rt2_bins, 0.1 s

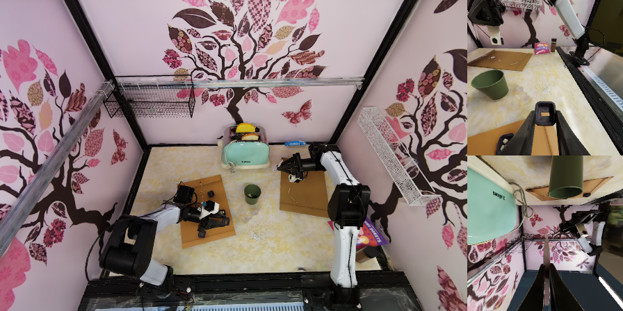R 457 -123 211, -4 98 -20, -100 -4 1, 9. L 233 114 120, -2 -96 -29, -100 0 4, 30. Camera -85 39 907, 65 5 -76, 8 -100 0

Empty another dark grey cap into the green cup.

0 128 128 128 128 128 128 255 124 132 118 131 122 134 202
